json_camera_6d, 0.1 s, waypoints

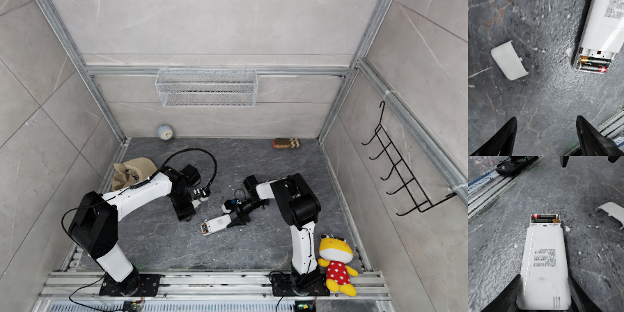R -28 278 909, -80 58 17, -36 -68 64, 53. L -200 229 860, -1 66 75, 49 66 -57, 71. Camera 893, 1 -64 -77
{"right": {"position": [-0.028, 0.278, 0.909], "rotation": [-0.483, -0.449, -0.752, -0.360, -0.681, 0.638], "gripper": 0.053}, "left": {"position": [-0.200, 0.229, 0.860], "rotation": [0.873, -0.358, 0.330, 0.487, 0.659, -0.573], "gripper": 0.071}}

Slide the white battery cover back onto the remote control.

{"right": {"position": [-0.031, 0.271, 0.906], "rotation": [-0.462, -0.439, -0.771, -0.354, -0.706, 0.614], "gripper": 0.041}, "left": {"position": [-0.190, 0.200, 0.878], "rotation": [0.222, -0.739, 0.636, 0.975, 0.170, -0.143], "gripper": 0.072}}
